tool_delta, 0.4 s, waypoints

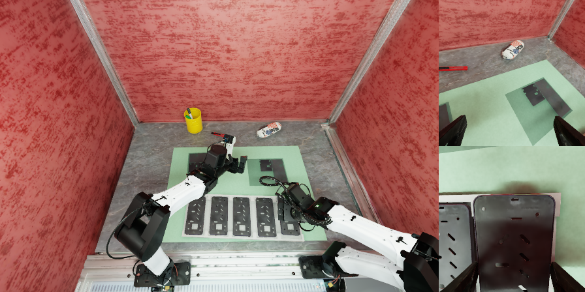R 275 839 292, -5 94 33, 100 6 -5, 74. L 56 703 491, 52 43 74, 85 -20 -48, 94. Camera 883, -1 79 61, 100 2 0

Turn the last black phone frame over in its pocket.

R496501506497497499493 L499500500500500500501
